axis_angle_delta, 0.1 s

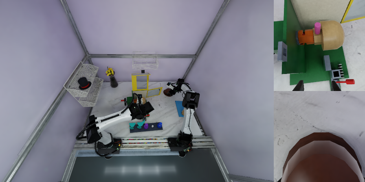R 546 -338 26, 34 43 -84, 77 -64 -1, 76. L 239 50 228, 71 -2 -70, -2 -100 0, 33. Camera -126 80 892, 62 -2 -78, -2 -100 1

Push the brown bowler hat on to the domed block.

right position: -0.9 -0.3 3.1; gripper: 3.5
left position: 0.0 0.0 0.0; rotation: 0.92 -0.26 0.28 0.1; gripper: 3.4
